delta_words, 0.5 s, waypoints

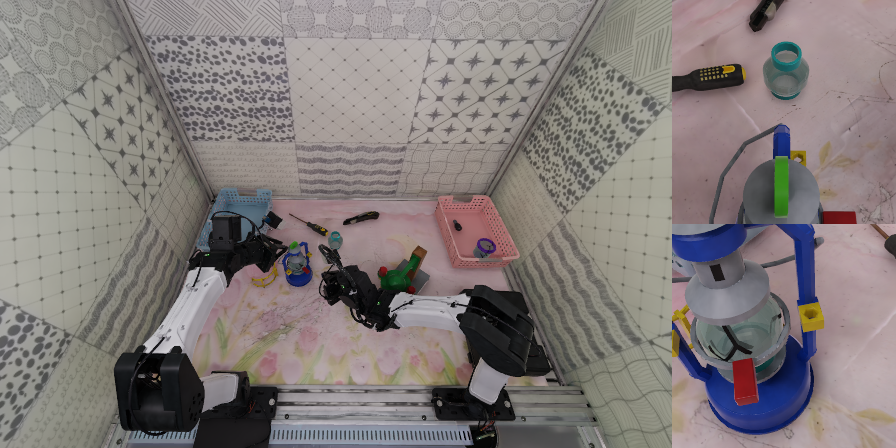R -23 760 420, -57 47 67, 79 10 60, 7. L -150 672 462, 57 58 58, 72 0 -70, 21. Camera 886, 1 77 63, 100 -1 0

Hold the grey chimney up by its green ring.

R left 33 down 4 away 17 tipaway 7 ccw 7 tipleft 1 close 1 L right 0 open 1
